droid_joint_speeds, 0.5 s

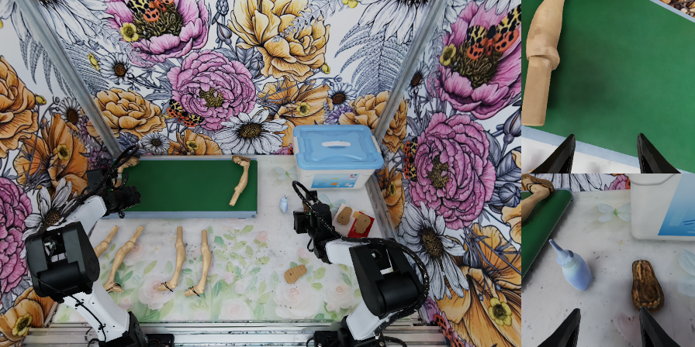R joints 13 95 34 29 0 9, 408 -208 68, 83 19 -53, 15 -98 -12, 54. L joints 19 106 74 -21 9 -6, 458 428 101, 61 3 -80, 30 -94 19, 58. Camera -104 -49 901, 65 -1 -76, -1 -100 0

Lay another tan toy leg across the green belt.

[-0.31, 0.05, 0.84, -1.67, -0.01, 0.30, 0.37, -0.62, -0.61, -0.59, -0.25, -0.36, -0.50, 0.39]
